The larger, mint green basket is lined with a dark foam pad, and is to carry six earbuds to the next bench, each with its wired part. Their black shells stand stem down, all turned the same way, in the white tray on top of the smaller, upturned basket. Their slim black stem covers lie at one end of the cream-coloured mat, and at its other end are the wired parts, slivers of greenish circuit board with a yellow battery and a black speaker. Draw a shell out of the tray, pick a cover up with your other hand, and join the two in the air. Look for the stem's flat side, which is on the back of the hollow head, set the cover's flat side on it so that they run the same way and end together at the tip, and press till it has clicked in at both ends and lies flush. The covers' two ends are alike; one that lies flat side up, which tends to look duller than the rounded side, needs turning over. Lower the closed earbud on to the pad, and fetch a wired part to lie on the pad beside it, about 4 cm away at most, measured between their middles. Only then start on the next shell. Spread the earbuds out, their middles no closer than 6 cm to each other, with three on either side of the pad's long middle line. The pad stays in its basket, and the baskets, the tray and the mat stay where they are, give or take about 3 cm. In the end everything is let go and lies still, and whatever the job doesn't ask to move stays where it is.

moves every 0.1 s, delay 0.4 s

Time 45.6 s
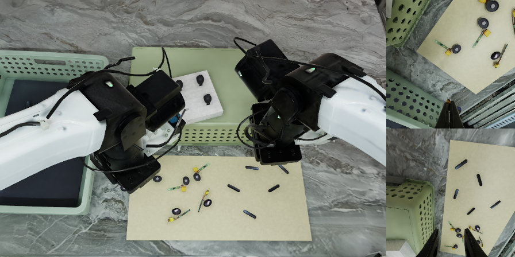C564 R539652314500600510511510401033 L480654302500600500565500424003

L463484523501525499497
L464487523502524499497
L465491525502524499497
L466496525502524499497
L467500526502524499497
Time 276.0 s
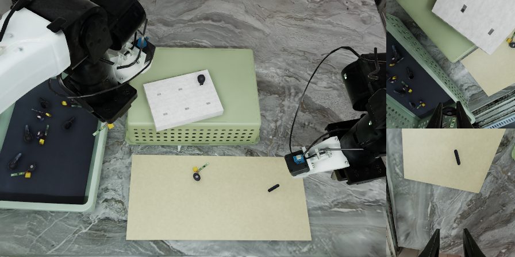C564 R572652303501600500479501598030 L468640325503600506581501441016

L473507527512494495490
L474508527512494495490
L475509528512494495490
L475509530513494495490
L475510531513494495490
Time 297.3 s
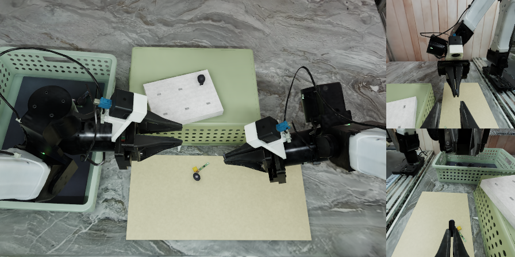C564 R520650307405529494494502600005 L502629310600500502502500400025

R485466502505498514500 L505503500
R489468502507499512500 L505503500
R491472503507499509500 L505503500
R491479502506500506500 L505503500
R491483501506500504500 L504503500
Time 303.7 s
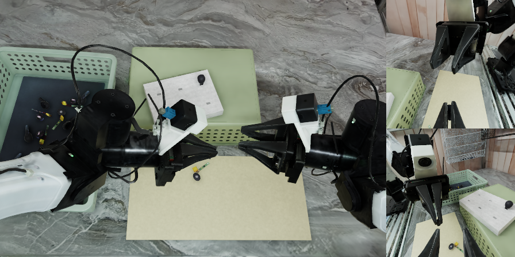C564 R526634311404513524526520594030 L517637306596527510514487402005

R525518494475519491500 L504512497494491517500
R525515495476519491500 L504514497494490517500
R525514494476519492500 L504517496493490518500
R525513493476519492500 L504521496492490519500
R525513493476519492500 L503522496491490519500
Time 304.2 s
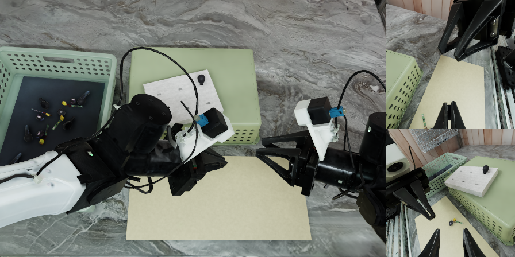C564 R536640309416534542553540574030 L522643304585550515526484405005

R525511493477519492500 L503521496491490519500
R525511493477519492500 L503521494492490519500
R526510492478520492500 L503521493492490519500
R526509493478520492500 L502521493492490519500
R526509493478520492500 L501521493492490519500
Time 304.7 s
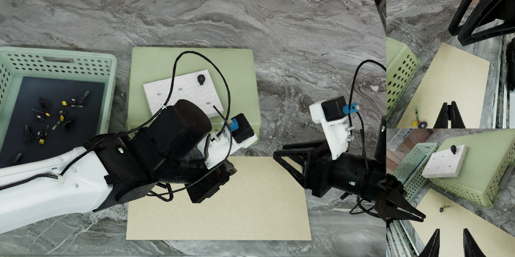C564 R545643309430553548571549550030 L527648302573566517537483409005

R526510493478520492500 L501521493492490519500
R527510492478520492500 L500521492491490519500
R527510492479521492500 L500521491491490520500
R527509492479521492500 L498521491491490520500
R526509492479521492500 L498521490491491521500
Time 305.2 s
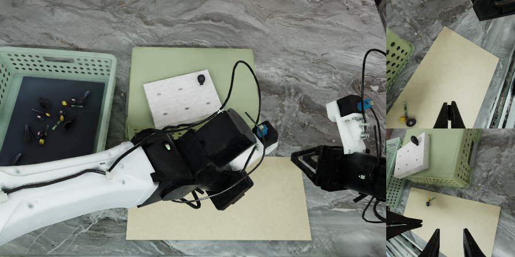C564 R555646308451573547586548516030 L533655299555582516550484415005

R527508492479521492500 L496522489491491521500
R527508491479521492500 L495522489491491522500
R527507491480520492500 L493522488491490522500
R526507490480520492500 L492521488491490523500
R526507489479520491500 L490521487491491523500
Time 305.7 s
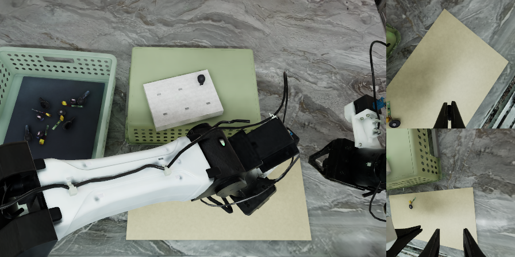C564 R564649307468587538591539486030 L538660298538592512559486421005

R518505490485515494500 L485516489493493519500
R517504490486514494500 L480516489494494518500
R515504490487513495500 L479516490494494518500
R516504492486513495500 L484515493494494517500
R512503492489510496500 L485513493495496514500
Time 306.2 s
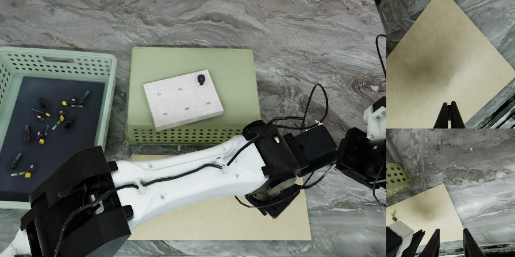C564 R574651306487597520587521456030 L544668296518598505569491428005

R510502491490508497500 L481512492496497513500
R509502491491508497500 L480509492497498511500
R510502492490508497500 L484508494498498508500
R510503492489509497500 L486509495498499507500
R510502492489508497500 L487511495499499507500
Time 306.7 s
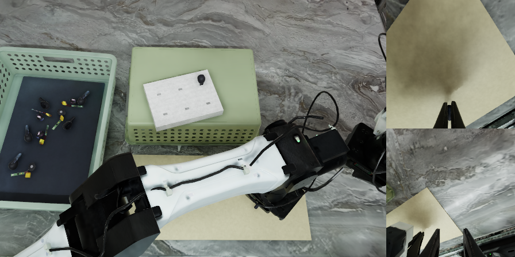C564 R578652305494599512582512444030 L544672295508600502573495432005

R507502492492506498500 L486511494498499507500
R504501491494504499500 L486510494498499508500
R502501491495502499500 L486511494498499508500
R501501492495502500500 L486510494498500508500
R501501492496501500500 L488507495499500506500
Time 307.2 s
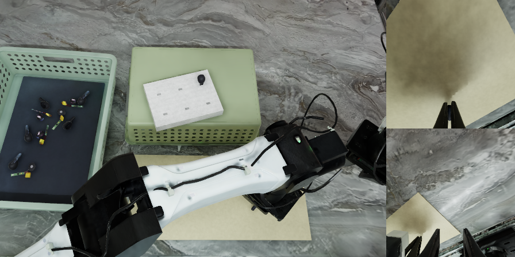C564 R582653305498600504577504436030 L543672295506600501574496433005

R500501492496501500500 L489504496499500506500
R500501494496501500500 L489504496499500505500
R500501495 L490504497499500505500
R500500498 L494503499500499503500
L495503499
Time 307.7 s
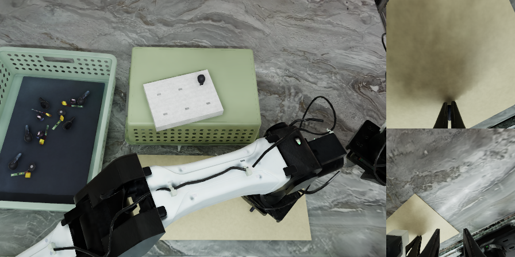C564 R582653304499600502575502434030 L542674294504600500574497433005

L497503499
L498503499
L499502499
hold
hold
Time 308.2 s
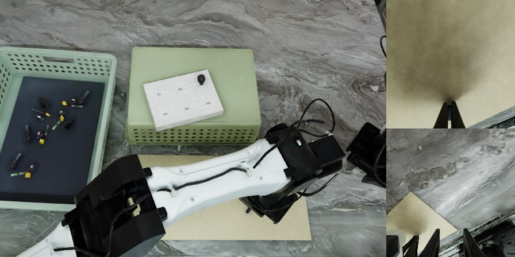C564 R582653303499600499575500434030 L540674293500600500575500434005

hold
L502499501
L502499501
L502499501500500499514
L501499501500500499513
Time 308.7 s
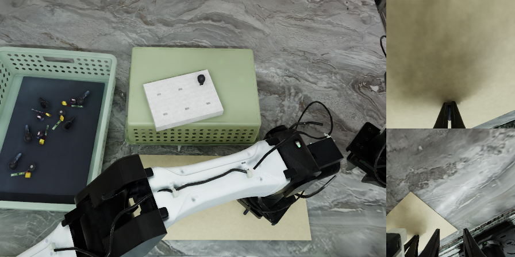C564 R582653303499600499575500434030 L539675293499600499575500434005

L501498501500500499508
hold
L501498500
L501498500
L500487501501506500500
L500476502502511500500
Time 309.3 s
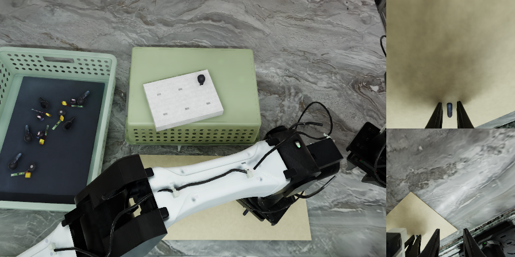C564 R582653303499600499575500434030 L539675293499600499575501434018

L498464509504518500514
L495455515505523500514
L489455521506526501508
L484456526506527503500
R498501499 L480455530506527503500
R496502499 L480453533506527502500
R491504497 L479457532507528502500
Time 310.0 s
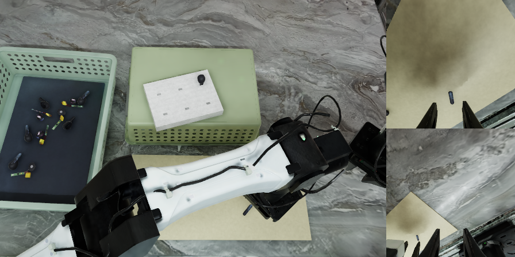C564 R582653303499600499575500434030 L540667295500600503561502421031

R485506496 L479460530507529502500
R479509494 L480462529509529501500
R477512491 L482456530511529498500
R477512490 L482451532512528496500
R477511491 L485450536512528495500
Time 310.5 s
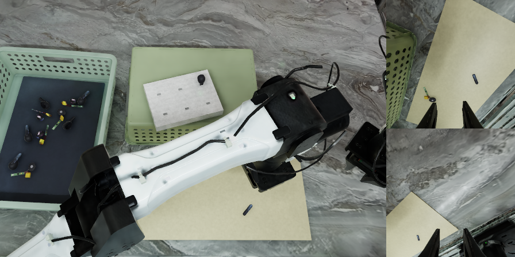C564 R581653303499600499575500434030 L536654305502600509538508408031

R477510492502503500500 L487457540512528496500
R477511492502503500500 L486465542511529498500
R478511492502503500500 L487473537510529501500
R478511491501503500500 L488479532509529502500
R478511492501503500500 L490487525508530504500
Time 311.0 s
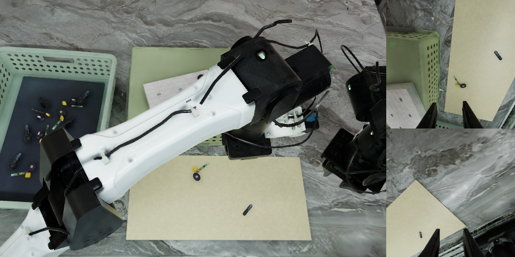C564 R572657301499600498576499435030 L528642315505598517508516402031

R478511492501503500500 L491497522506531506500
R478513491501503500500 L493497522506532505500
R479514491500504500500 L494495525506531503500
R477514491500503500500 L496496526506531502500
R476514491 L499495527506530500500
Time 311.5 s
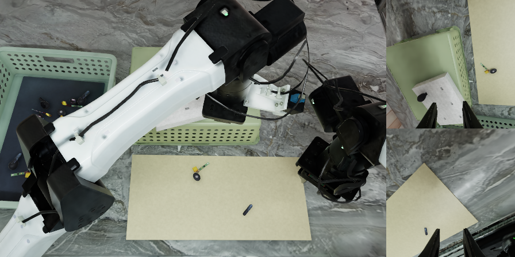C564 R562660298499600499577500436030 L522636327510597523477525406031

R475514490 L503495529507529497500
R475515489 L507496531508528494500
R476516487 L510497533509527492500
R477515489 L509495531509530492500
R480515491499503500500 L505486526509532493500
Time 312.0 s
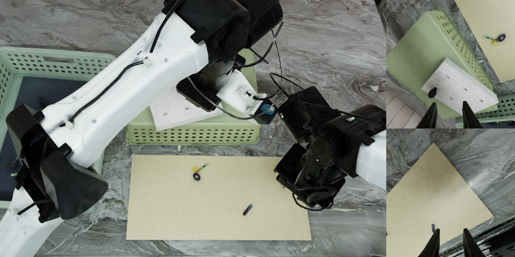C564 R553663297499600500575501434030 L514636333507598521440521423031

R480514491499503500500 L502480525510532493500
R487511493500503500500 L503479516508524493500
R488510493 L504481511506520493500
R488510494 L506481507505516493500
R488511493 L505481506505514494500
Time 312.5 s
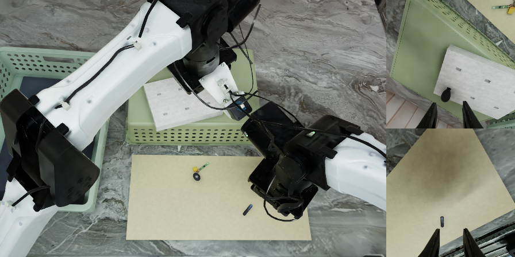C564 R542667293499600499576500435030 L512641344515596522418525449031

R493510494 L506481504504510494500
R496510496 L504482504504507494500
R498510497 L504482504503504494500
R499513496 L504482503503503493500
R500514494 L504482503502502493500
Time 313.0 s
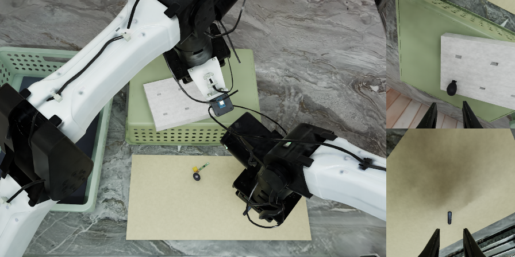C564 R537670292499600500576500435030 L512641347519596522411526464031

R502513494 L504482503502502493500
R503512494 L503483502503502494500
R503511494 L504484502503502496500
R504510494 L504488501502501497500
R504509494 L502497500
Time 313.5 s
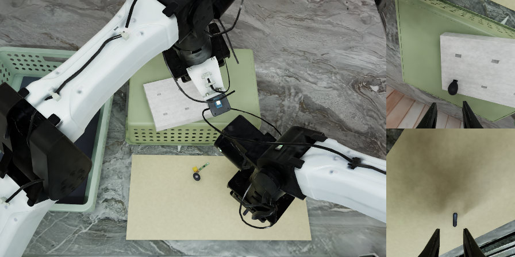C564 R535672292498600500575502433030 L512640347521595522410527467031

R504507494 L500506498
R505507493 L498509498498500502500
R505506493 L498509498498500502500
R505506493 L498509498498500502500
R504505494 L499505499
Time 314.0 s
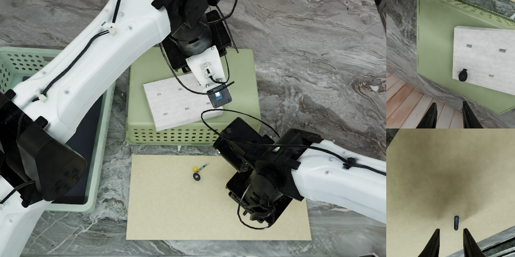C564 R535673293498600501574502433030 L513634348528593525411535470031

R502503497 L500503499
R501501498 L500503500
L500502500
hold
hold
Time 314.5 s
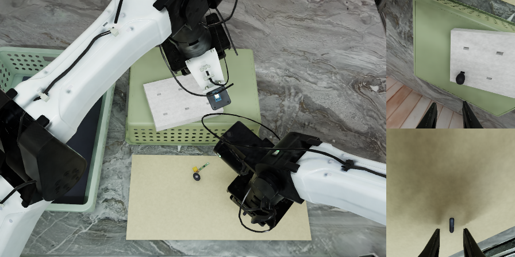C564 R536675291499600499575500434030 L513635348526593524411533469031

hold
hold
hold
L499505503500499501495
L497511506499498502495
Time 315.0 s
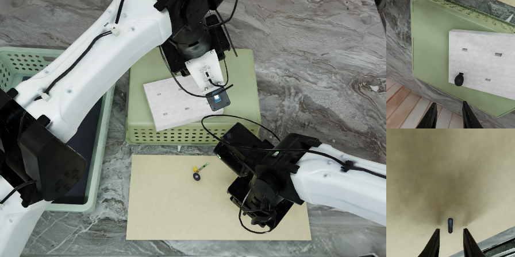C564 R536675291499600499575500434030 L513636347526594523411532469031

L497517507498498503500
L498523507497498503500
L498527507496499504500
L498525506497499504500
L499520505498499503500
L499515504498499502500
L499515504498499502500
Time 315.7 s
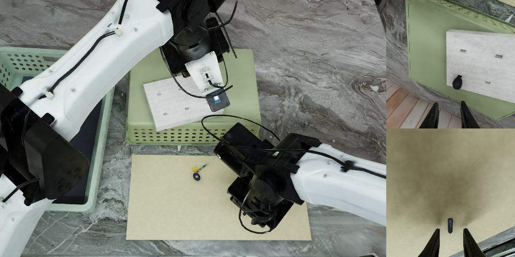C564 R536675291499600499575500434030 L512639348524594522410531468027

L499518504498499503500
L499518504498499503500
L499516504498499503500
L499515504
L499511504
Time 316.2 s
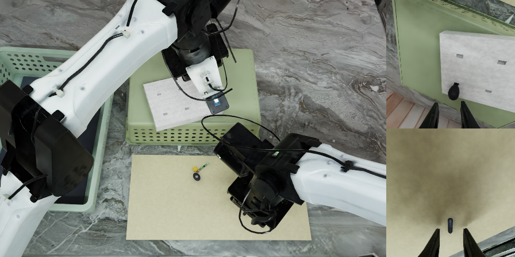C564 R536675291499600499575500434030 L512644348522596519410527467027

L498509503
L498508503
L498508503
L498508503
L498508503
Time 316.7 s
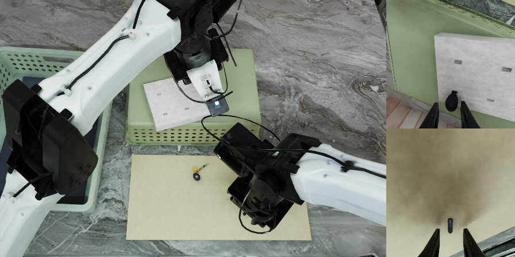C564 R536675291499600499575500434030 L513647349521596518409526467027

L498508503
L498505502
L498501502
L499498501
hold
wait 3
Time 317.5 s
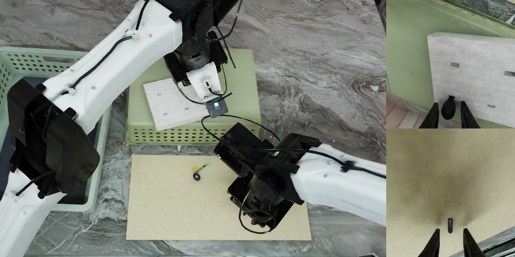C564 R536675291499600499575500434030 L512649349519597517409524466027

hold
R499504500 L500499501
R499507500500501499500 L499498501
R499510500 L499498501
R498512502 L499498501
R498511502
R498510503
R498507503
R498506503
